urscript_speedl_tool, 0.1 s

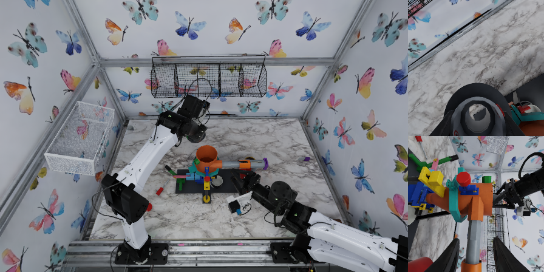R 110 643 333, -72 13 68, -6 -99 12, 46. L -34 596 522, 19 77 60, 84 19 -51, 52. Camera 881, 0 77 63, 100 0 0

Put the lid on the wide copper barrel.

speedl(in_tool([0.000, 0.000, 0.000, 0.00, 0.00, 0.00]), a=5) # right
rq_move(127) # right
speedl(in_tool([0.054, 0.082, -0.186, -0.19, 0.30, -0.24]), a=5) # left
rq_move(145) # left
